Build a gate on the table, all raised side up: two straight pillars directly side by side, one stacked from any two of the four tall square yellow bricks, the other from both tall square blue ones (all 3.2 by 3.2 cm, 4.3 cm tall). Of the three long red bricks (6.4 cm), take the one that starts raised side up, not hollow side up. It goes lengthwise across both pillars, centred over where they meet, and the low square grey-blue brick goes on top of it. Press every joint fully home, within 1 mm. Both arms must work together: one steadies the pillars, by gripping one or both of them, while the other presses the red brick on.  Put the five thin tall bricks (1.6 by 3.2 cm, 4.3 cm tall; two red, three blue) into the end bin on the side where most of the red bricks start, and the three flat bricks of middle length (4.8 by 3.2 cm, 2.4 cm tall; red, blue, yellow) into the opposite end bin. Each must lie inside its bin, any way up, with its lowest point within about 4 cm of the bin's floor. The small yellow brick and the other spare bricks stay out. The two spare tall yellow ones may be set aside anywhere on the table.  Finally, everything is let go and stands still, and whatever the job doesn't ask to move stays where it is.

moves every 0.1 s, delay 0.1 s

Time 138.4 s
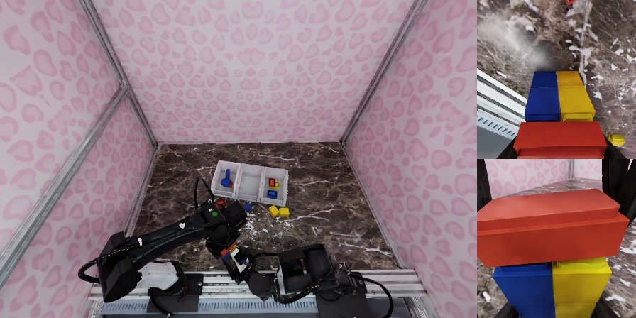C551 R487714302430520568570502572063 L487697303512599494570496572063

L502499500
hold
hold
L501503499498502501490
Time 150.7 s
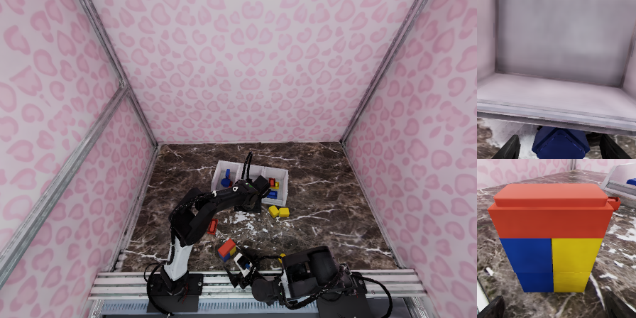C551 R494715298432526568569495572089 L508719354500597525600502494070

R508443483500501508500 L502499500
R502455494499503509500 L501499500500500500460
R502471502500505508500 L501499500500500500460
R501481504500505507500 L501499499500500500460
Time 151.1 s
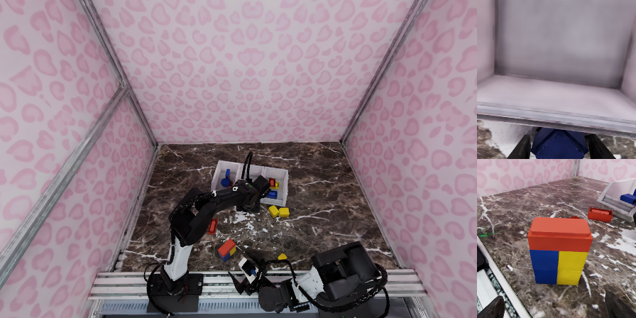C551 R496706293429527565566494575089 L508719354500597525600501494044

R499480503499504509500 L501499499500500500460
R497477502499504511500 L501499500500500500460
R496476502498504512500 L501499500500500500460
R496476501498504512500 L501500499
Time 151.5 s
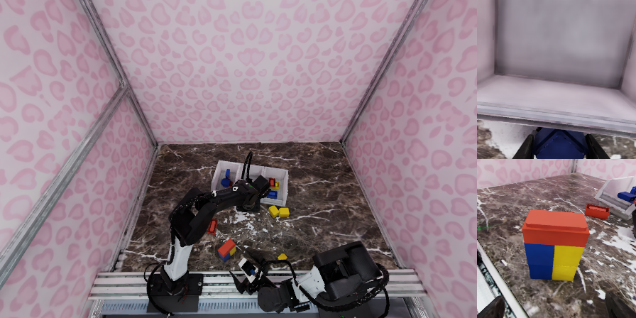C551 R497706293431528567567492573089 L508719354500597525600501494044

R495477500498503512500 L501501498
R495482499498501510500 L500501496
R495488499499500507500 L499501494
R496494499499500504500 L499492494
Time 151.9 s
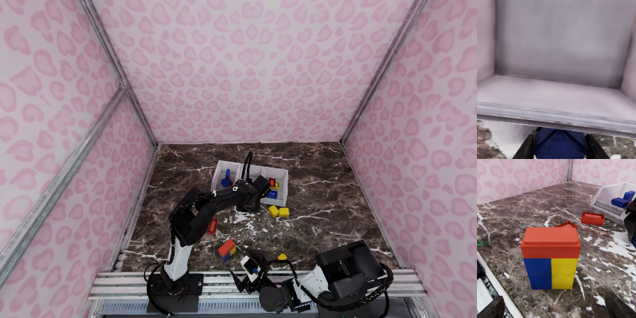C551 R497701294430522568570499572089 L508719354500597525600501494044

R497497499 L498482495
R498499499 L498464495
R498500499 L499447495
L512432490503502496490
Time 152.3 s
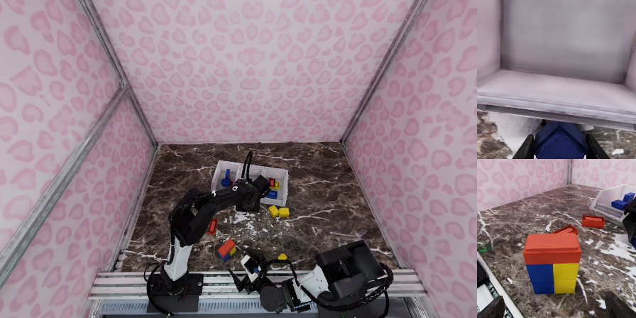C551 R496700294430521568570500571089 L508715353499597524600503494044

L522428481504505495490
L521436458503506495490
L516445442501506496490
L493458430500501498490
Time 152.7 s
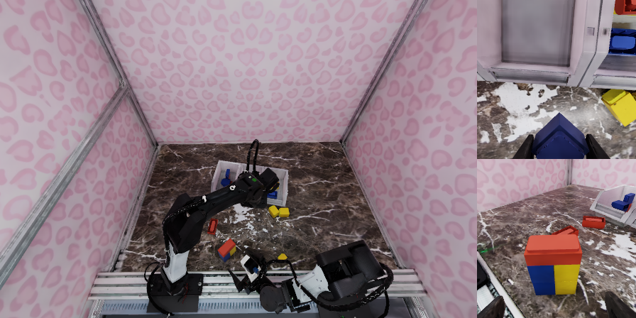C551 R496700293430521568570501571089 L517695345507596528599497486044

L475465427499497498490
L454477429498493500490
L444483435498490501490
L437489441498488502490
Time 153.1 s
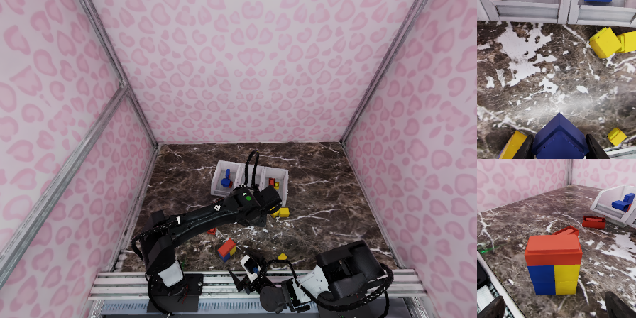C551 R496700293430521568570501571089 L508686322510596527599494486044

L432493445498487503490
L439504457499487504490
L447513466499488504490
L467520481499491504490
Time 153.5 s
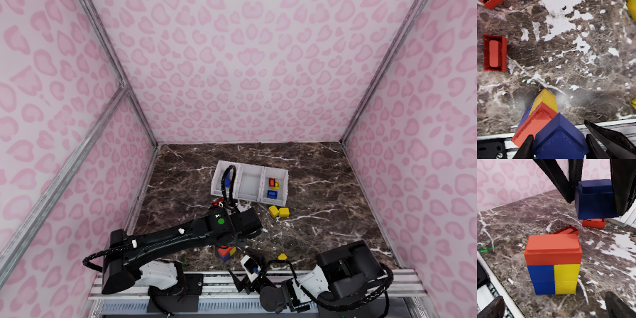C551 R496700293430521568570500571089 L490685306507596526600495495044

L482522491500494503490
L494516497501497502490
L500511497
L502505498
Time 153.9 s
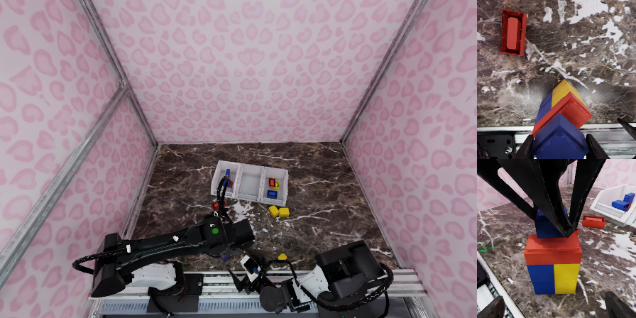C551 R496700293430521568570500572089 L486691303502597525600498499044

L500503499
L498503500
L497502500
L497502500
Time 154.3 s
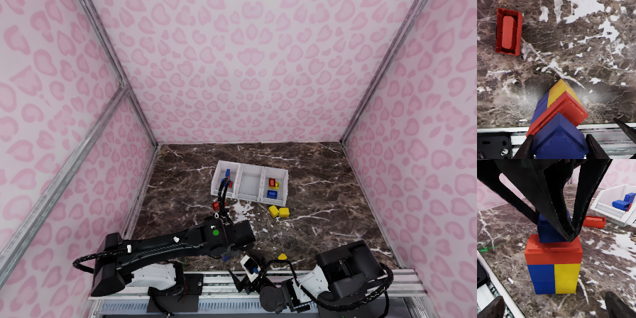C551 R496701293430521568570500572089 L487692303503597526600497499044

L497502500
L498502500
hold
hold
hold
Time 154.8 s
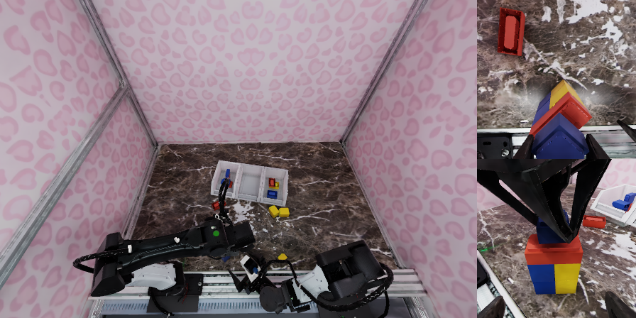C551 R496701293430521568570500572089 L486692303502596527600498499044

hold
L500501499
L501502498
L501502499
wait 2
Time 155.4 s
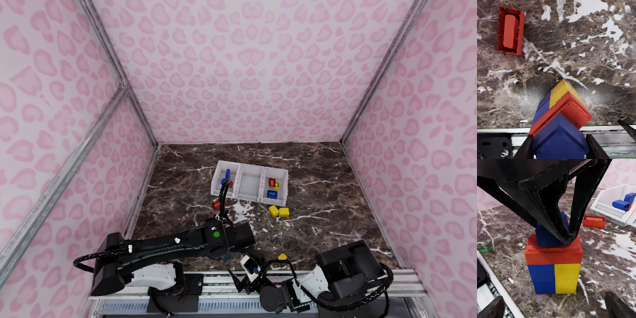C551 R496701293430521568570500572089 L486693303502596527600498499044

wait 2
L499504500499501502490
L499508500498501504490
L499509500498501505490
L500508500498501505490
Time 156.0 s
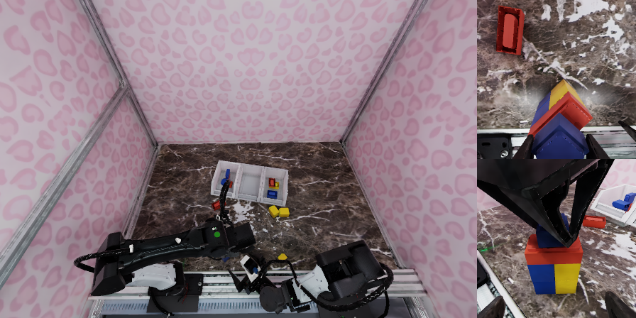C551 R496701293430521568570500572089 L486694303500597526600500499044

L498507497497501504490
L496509495496501504490
L492516491493497507490
L488523486490492510490
L480529481487500513490
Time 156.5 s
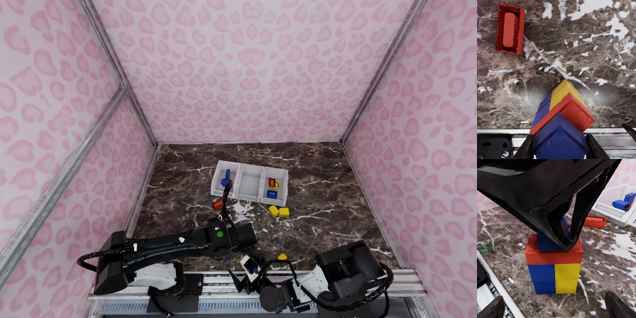C551 R496701293430521568570500572089 L486695303498597526600502501044

L473531476484508515490
L473530476484507514490
L477527478485503513490
L487515486491501508490
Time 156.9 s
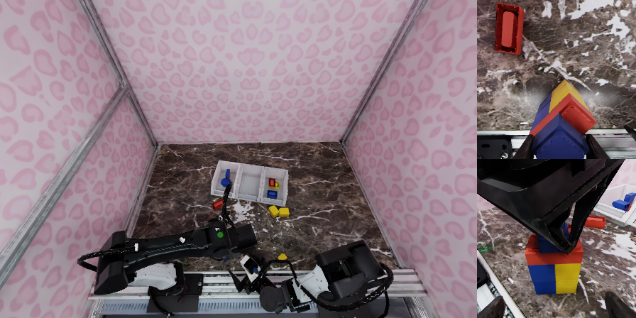C551 R496701293430521568570500572089 L486695303500597526600501499044

L497504495496501502490
L496504495496501502490
L495507493495501504490
L494508493495501505490
L494508493495501505490
L494508493495501505490
L494508493495501504490
L494508493495501505490
L494508493495501505490
L494508493495501505490
L493508493495501505490
L493508494495501505490
L493508494495501505490
L493508493495501505490
L497504496497501502524
L500499500500500500524
L500498500500500500522
